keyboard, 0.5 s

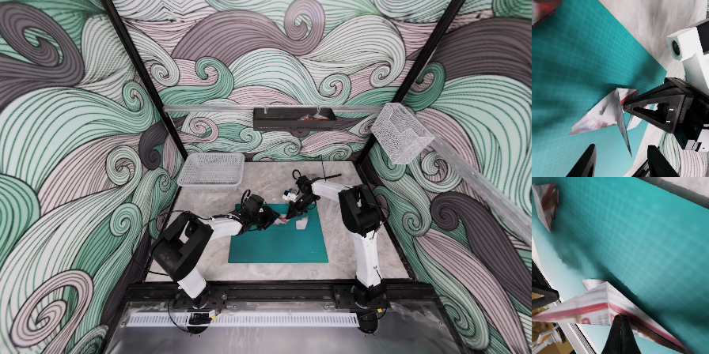R 114 779 389, -59 76 -29, 69 65 30, 0. L 45 735 360, 69 65 31, 58 -76 30, 45. Camera 800, 0 76 65, 100 0 0

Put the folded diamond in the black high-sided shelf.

L> a11 f25 s7 i2 l5 x11
